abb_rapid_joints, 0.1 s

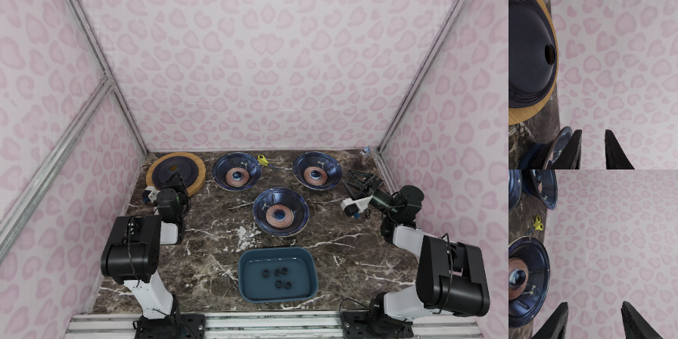R joints -16 85 33 53 -57 -89, 389 -264 241, 75 67 0, 0 0 100, 49. L joints 2 101 34 63 -6 -93, 463 337 166, 99 13 -9, 8 6 99, 24. Camera -118 65 906, 64 -1 -77, -2 -100 0
T_ROB_R: MoveAbsJ [-15.8,84.8,32.5,53.4,-56.6,-89.4], vmax, fine, tool0;
T_ROB_R: g_MoveTo 48.8;
T_ROB_L: MoveAbsJ [1.6,100.5,33.6,62.8,-5.7,-93.3], vmax, fine, tool0;
T_ROB_L: g_MoveTo 23.6;

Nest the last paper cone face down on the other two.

T_ROB_R: g_MoveTo 49.7;
T_ROB_L: MoveAbsJ [-0.9,86.1,32.1,45.7,-9.3,-94.1], vmax, fine, tool0;
T_ROB_L: g_MoveTo 50.1;
